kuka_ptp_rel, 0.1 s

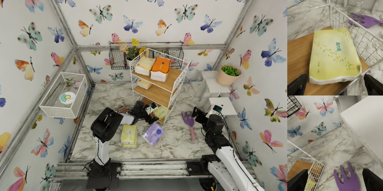R joints 3 39 22 -1 10 29, 296 -318 196, 94 -11 -32, -25 -88 -41, 89. L joints -34 113 54 24 30 19, 362 -23 61, 33 -80 -50, -93 -38 0, 89. Camera -118 60 878, 63 0 -77, -1 -100 -1

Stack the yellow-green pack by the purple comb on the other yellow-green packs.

L: PTP_REL {A1 -0.49, A2 1.02, A3 0.99, A4 0.35, A5 -0.46, A6 -0.55}
L: GRIP(89.4)
